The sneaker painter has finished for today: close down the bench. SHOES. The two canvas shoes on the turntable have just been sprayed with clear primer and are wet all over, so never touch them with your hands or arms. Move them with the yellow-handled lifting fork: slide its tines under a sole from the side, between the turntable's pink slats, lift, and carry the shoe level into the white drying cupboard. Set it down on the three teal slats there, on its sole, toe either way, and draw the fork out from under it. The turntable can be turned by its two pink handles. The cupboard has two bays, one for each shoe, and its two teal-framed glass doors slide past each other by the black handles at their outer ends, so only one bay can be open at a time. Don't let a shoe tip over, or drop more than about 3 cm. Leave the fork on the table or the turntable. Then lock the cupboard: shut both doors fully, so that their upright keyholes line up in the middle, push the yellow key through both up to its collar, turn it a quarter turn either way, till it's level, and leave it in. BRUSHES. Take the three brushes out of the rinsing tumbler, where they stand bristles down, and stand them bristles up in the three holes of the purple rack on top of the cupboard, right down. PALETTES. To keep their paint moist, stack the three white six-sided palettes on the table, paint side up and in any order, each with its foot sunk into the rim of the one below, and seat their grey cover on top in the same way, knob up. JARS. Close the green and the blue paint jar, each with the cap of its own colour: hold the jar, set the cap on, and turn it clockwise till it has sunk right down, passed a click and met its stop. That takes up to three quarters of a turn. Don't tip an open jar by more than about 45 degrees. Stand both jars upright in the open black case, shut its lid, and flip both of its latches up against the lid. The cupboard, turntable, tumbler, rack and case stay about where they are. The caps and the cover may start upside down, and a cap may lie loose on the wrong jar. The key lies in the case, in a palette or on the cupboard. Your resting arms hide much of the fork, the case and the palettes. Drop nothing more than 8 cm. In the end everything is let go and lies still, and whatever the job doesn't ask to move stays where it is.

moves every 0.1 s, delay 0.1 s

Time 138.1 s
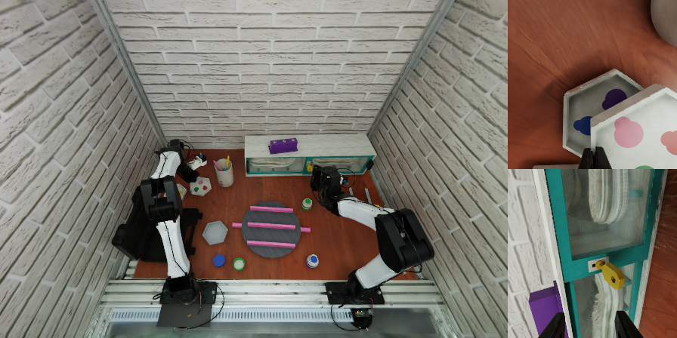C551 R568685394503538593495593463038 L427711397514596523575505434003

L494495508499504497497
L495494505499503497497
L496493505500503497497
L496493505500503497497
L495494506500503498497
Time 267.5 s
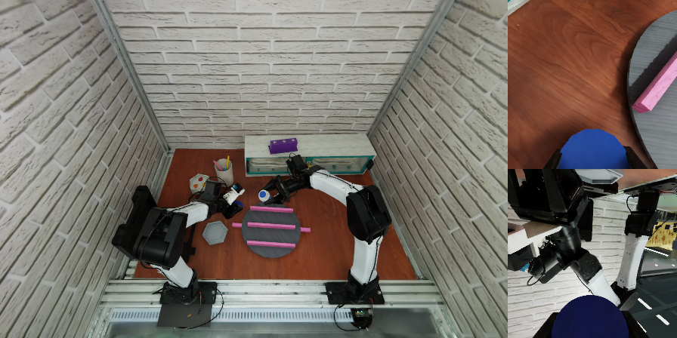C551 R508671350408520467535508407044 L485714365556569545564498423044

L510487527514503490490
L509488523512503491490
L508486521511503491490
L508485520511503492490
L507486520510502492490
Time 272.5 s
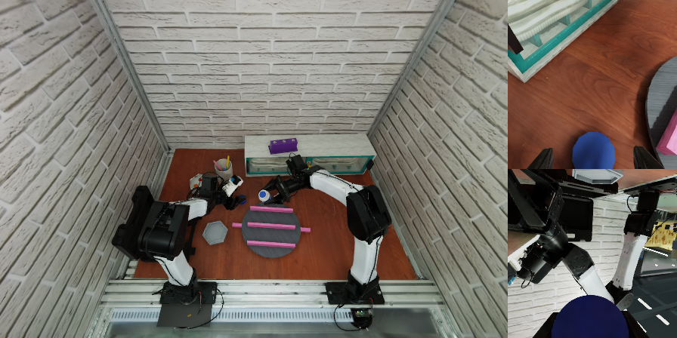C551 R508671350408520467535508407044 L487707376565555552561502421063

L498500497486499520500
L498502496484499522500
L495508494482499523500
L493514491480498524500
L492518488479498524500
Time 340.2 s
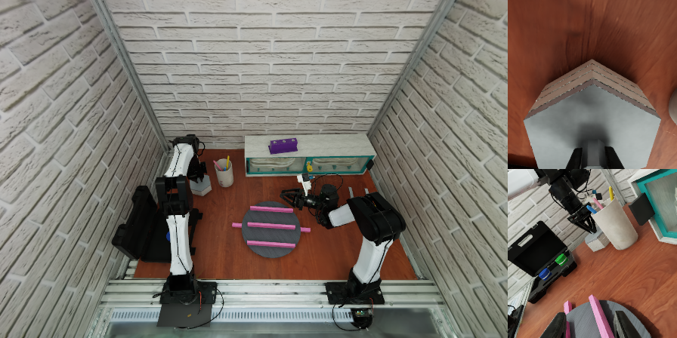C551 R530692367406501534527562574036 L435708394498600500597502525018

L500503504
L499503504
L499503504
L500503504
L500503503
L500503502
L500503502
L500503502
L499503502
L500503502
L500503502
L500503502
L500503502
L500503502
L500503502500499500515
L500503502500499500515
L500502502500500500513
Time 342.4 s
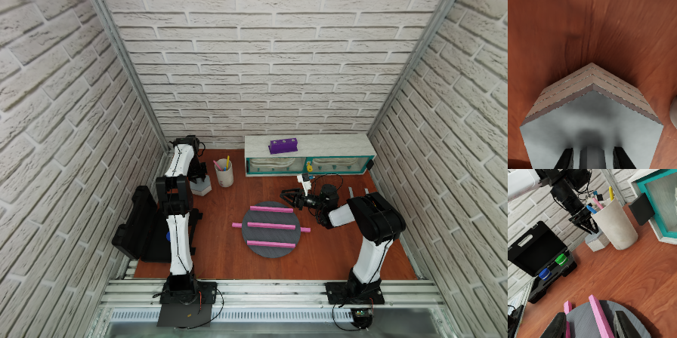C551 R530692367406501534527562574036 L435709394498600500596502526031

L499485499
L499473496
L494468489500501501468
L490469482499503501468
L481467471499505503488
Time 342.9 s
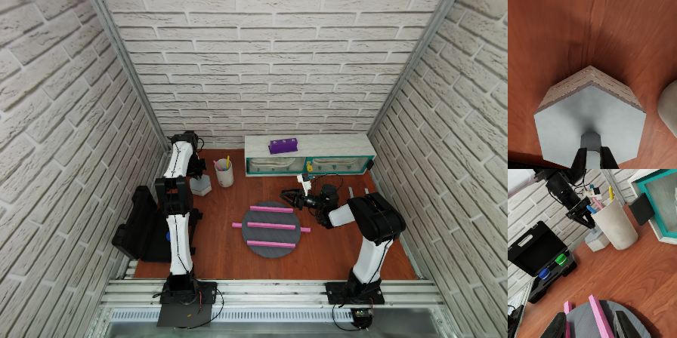C551 R530692367406501534527562574036 L434704395498600503596502526006

L474455466502507504500
L469443462506509505500
L464437462508511507500
L462440460507512508500
L462446460506513509500
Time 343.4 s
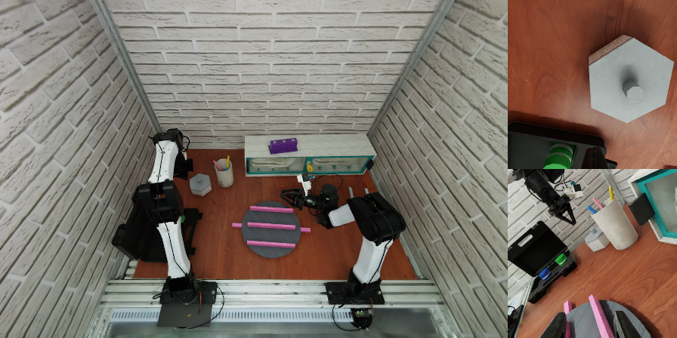C551 R530692367406501534527562574036 L423689384495600507598503520000

L462451458504513509500
L462453457503514509500
L460454457503514509500
L459455456503515509500
L462462461503515508500
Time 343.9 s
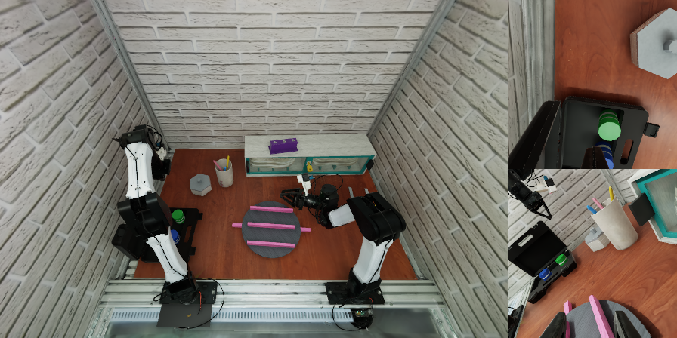C551 R530692367406501534527562574036 L406673371489598514599510509000

L465468466504514508500
L472474471503514507500
L483480479503512505500
L487485483503510504500
L490488486503509504500
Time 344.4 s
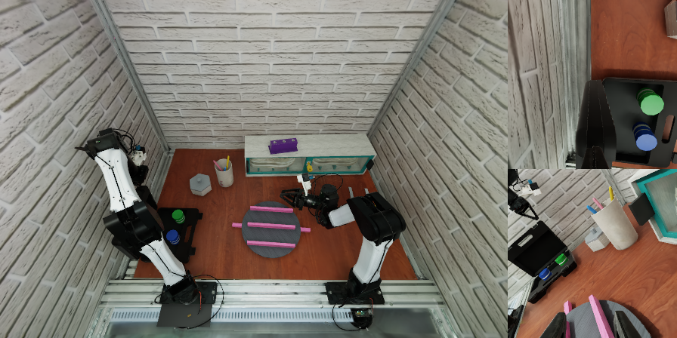C551 R530692367406501534527562574036 L390666359484597517599517499000

L490489487504508503500
L491490489504507503500
L493491492504506503500
L495491494504505503500
L497491494505505503500
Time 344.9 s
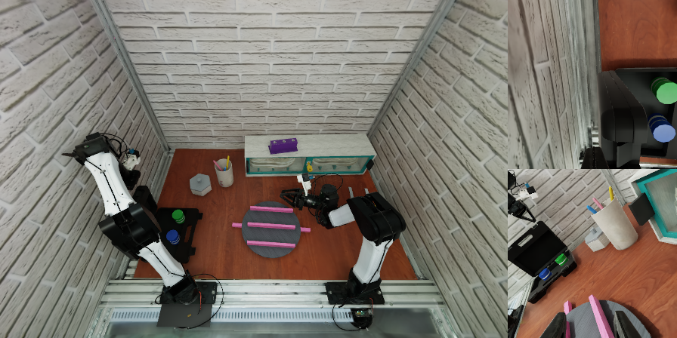C551 R530692367406501534527562574036 L385666355483597517598518492000

L497490494505504503500
L496490494505504503500
L496489496505504503500
L499490497505503502500
L502490498504503502500
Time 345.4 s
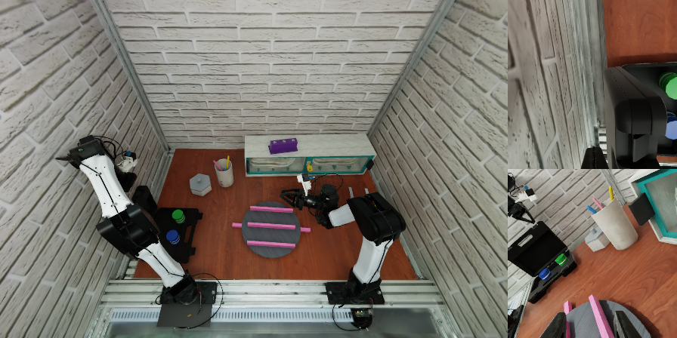C551 R530692367406501534527562574036 L382666353483597519598519490000

L504491499504502501500
L505491499504502501500
L505491499504501501500
L504491499504501502500
L503491499504501502500
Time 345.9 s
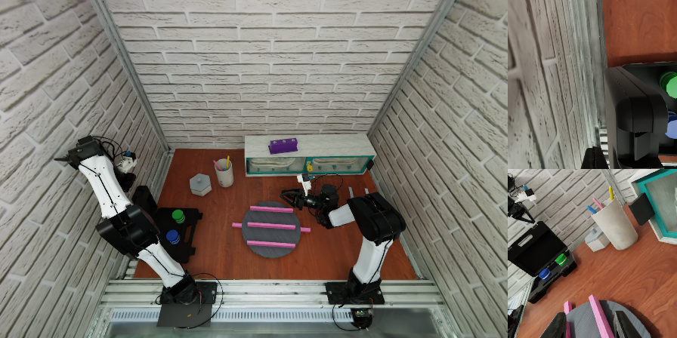C551 R530692367406501534527562574036 L382666353483597520597519489000

L502493500503501501500
L501497501
hold
L499502501
L499502501
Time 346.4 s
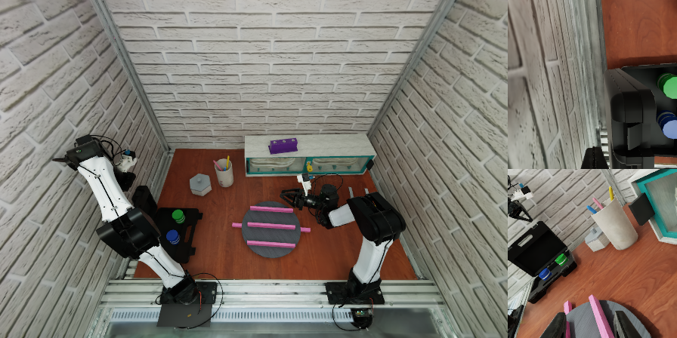C551 R530692367406501534527562574036 L382663353482596523597521488000

L499502500
L499502500
L499502500
L499502500
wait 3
L498514501
L496527501
L499530501
L502519502502500503500
L512500504506500505500
L522491504506500506500
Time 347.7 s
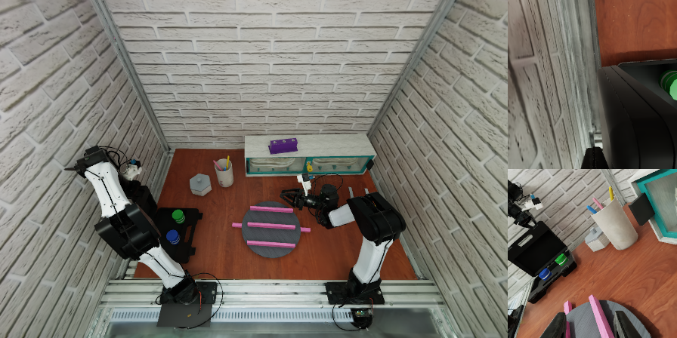C551 R530692367406501534527562574036 L383676352486597518598516488000

L531489503505499505500
L536492502503499504500
L537498499502497504500
L537501497501496504500
L538504497502495504500
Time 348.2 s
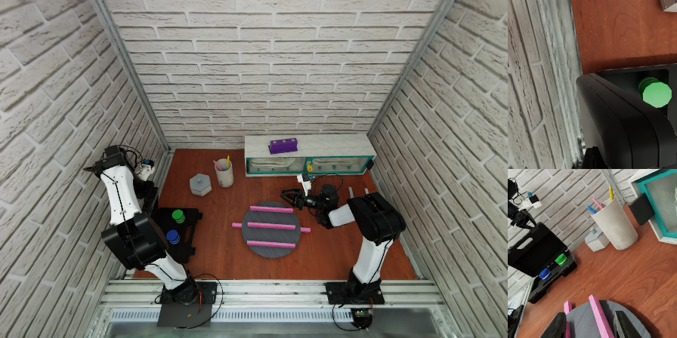C551 R530692367406501534527562574036 L396676353485596521597519486000

L538505498502495504500
L523502498503495504500
L521505499503494505500
L523510500503494505500
L518508499502495505500
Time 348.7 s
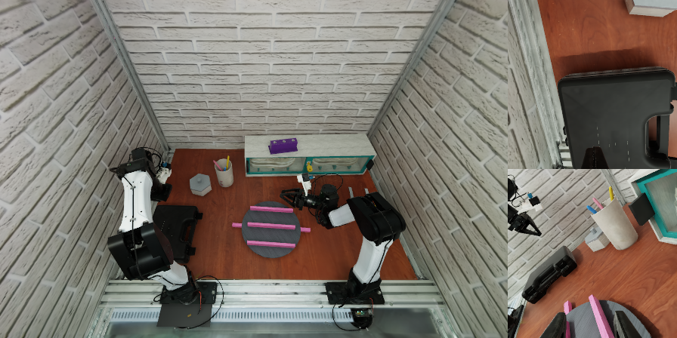C551 R530692367406501534527562574036 L411681352484596521597520486000

L521510500503496504500
L521513501504494505500
L523521499503494505500
L525524501504495505500
L519524503504494505500
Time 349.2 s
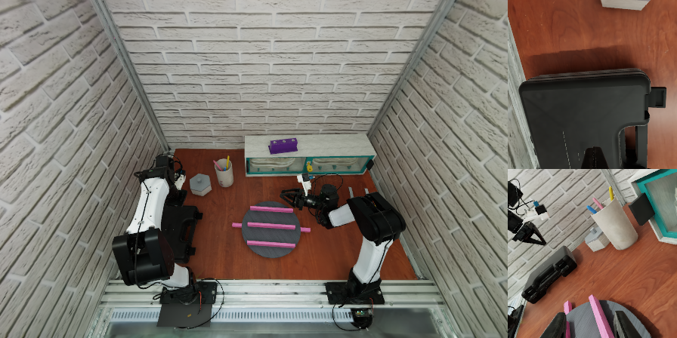C551 R530692367406501534527562574036 L423690351482597519597520486000

L515523504505494506500
L512521505506494506500
L509521505506495506500
L506519505505495505500
L504517506505495505500
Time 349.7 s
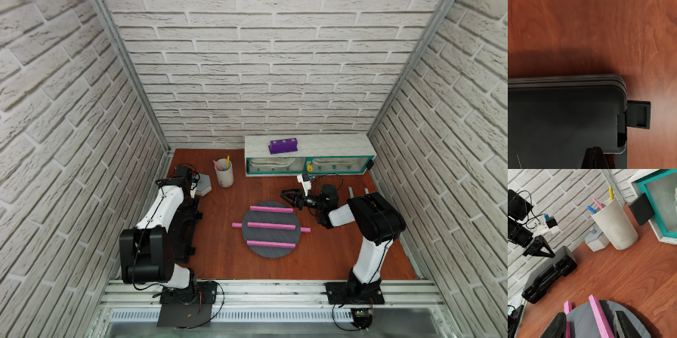C551 R530692367406501534527562574036 L430702350480596519597523489000

L502515506505496505500
L500515505503497504500
L498509504502497504500
L497505503502497504500
L498505501501498504500
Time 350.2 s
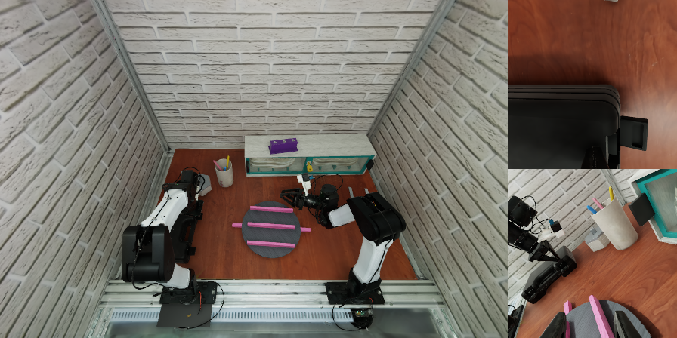C551 R530692367406501534527562574036 L432707351478595522597525492000

L498505500500498503500
L498493499500499503500
L498481499499499503500
L500478498498498505540
L502476499498497507540
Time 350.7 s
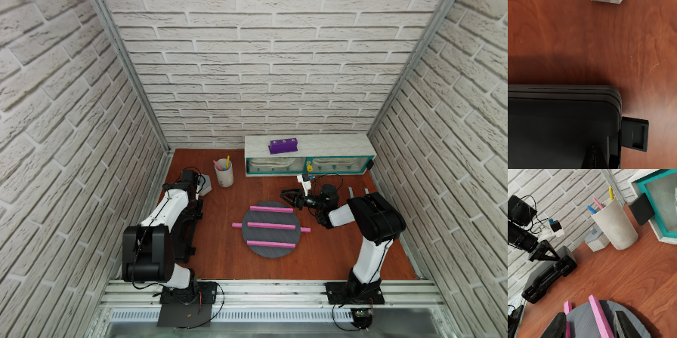C551 R530692367406501534527562574036 L432705352476595522596526493007

L506487496496496512540
L508497493493494517527
L508502492491492520519
L504500493492491521506
L500496495495490520500
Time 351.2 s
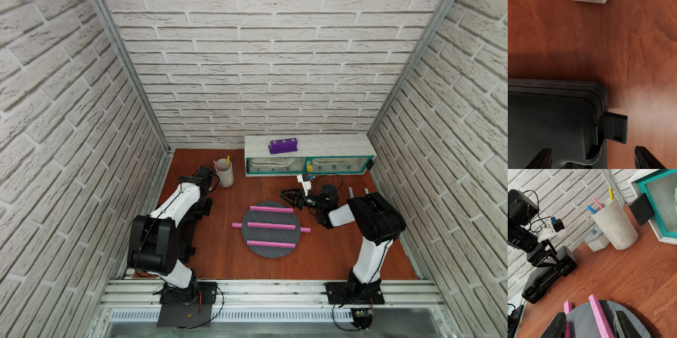C551 R530692367406501534527562574036 L438705352464592515592538491065

L495492495498492515500
L495491495499493514500
L496491495498494513500
L499492496497495514500
L501494496496495515500
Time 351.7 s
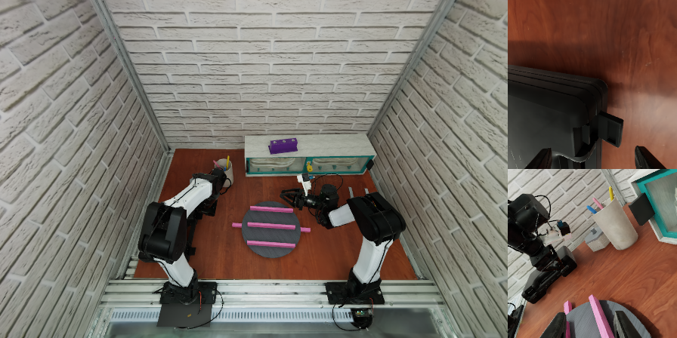C551 R530692367406501534527562574036 L439706351451587508587550496065

L499493495496496514500
L496491495498497511500
L493489495499498509500
L492488496500498507500
L493489497499499506500
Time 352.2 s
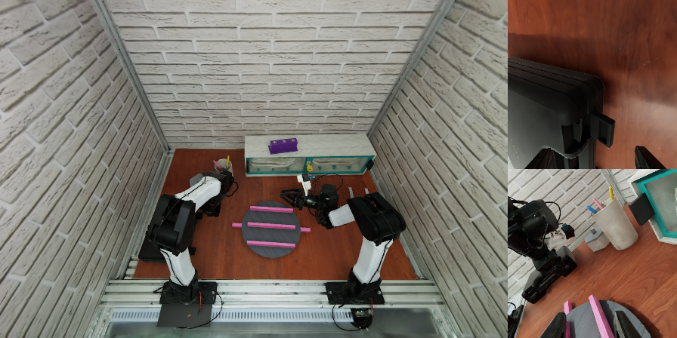C551 R530692367406501534527562574036 L441707350443582504582557498065

L494490497499500506500
L495490498499500505500
L496492498499501504500
L497494498499501503500
L498497498
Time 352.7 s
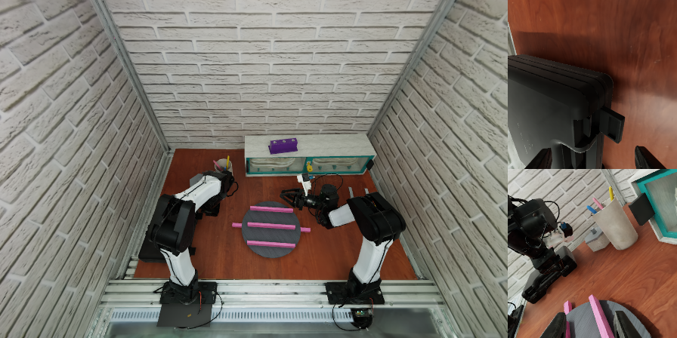C551 R530692367406501534527562574036 L439705350440580503580560498065

L499498499
hold
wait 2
L497506501
L493512502
L491517502
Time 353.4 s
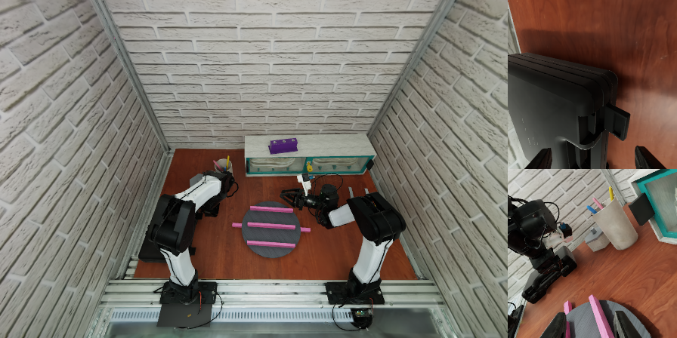C551 R530692367406501534527562574036 L439705350439579503579561497065

L490521501
L493521501
L497519502
L500518501
L501518500
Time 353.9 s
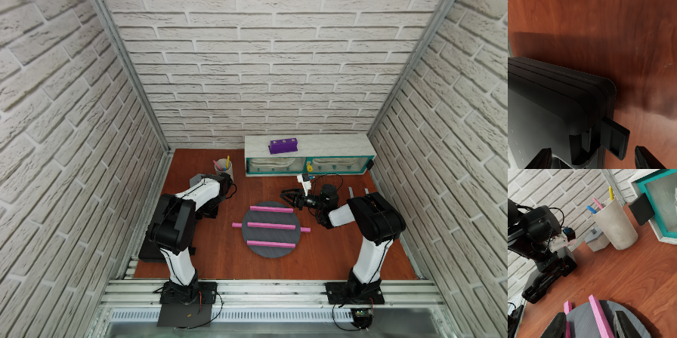C551 R530692367406501534527562574036 L437710350439579504579561498065

L500515499
L499512499
L499509499
L499508498
L497507498499501500493
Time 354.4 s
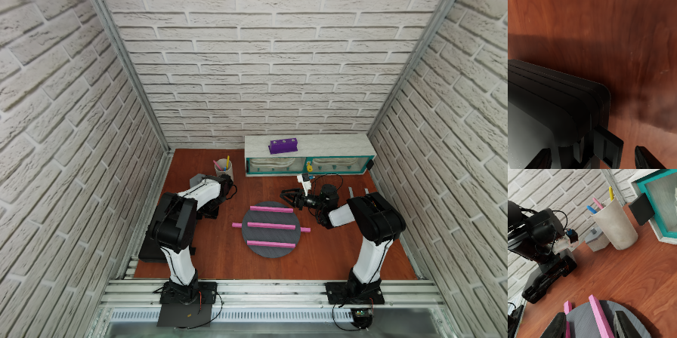C551 R530692367406501534527562574036 L437712351440580504580561498065

L495505498499500500493
L497504498499500499490
L498504498499500498494
L497503499499500497490
L497503499499499496492
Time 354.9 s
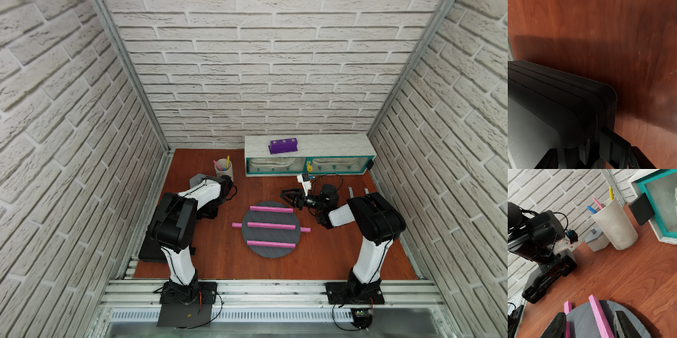C551 R530692367406501534527562574036 L436711350437577505577563497053

L496503498499499496488
L496503498499499496493
L496503498499499496490
L496503498499499496493
L496503498500499496490
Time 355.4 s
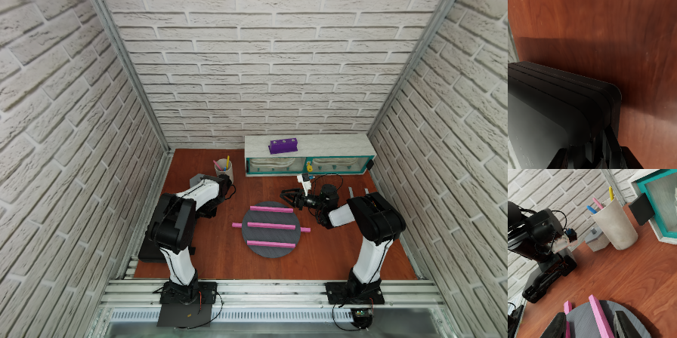C551 R530692367406501534527562574036 L434710351436577505577564496038

L497504498500498496494
L497504498500498496492
L498504498500498495495
L498504498499498495492
L500505498499499495495
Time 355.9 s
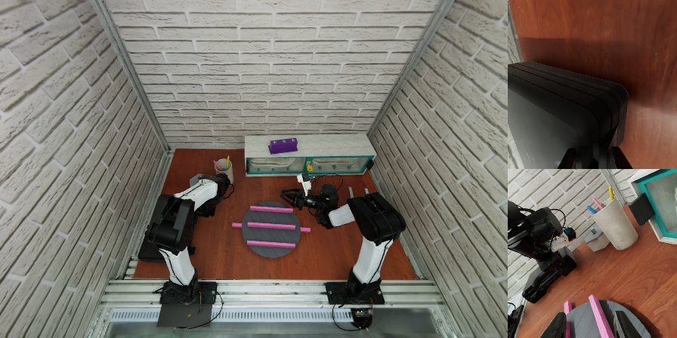C551 R530692367406501534527562574036 L433709351436577505577564496026

L500506498499499495500
L501506498499499495500
L501506498500498495500
L501506498500498495500
L501506498500498495500
L501506498499498495500
L502506498499499496500
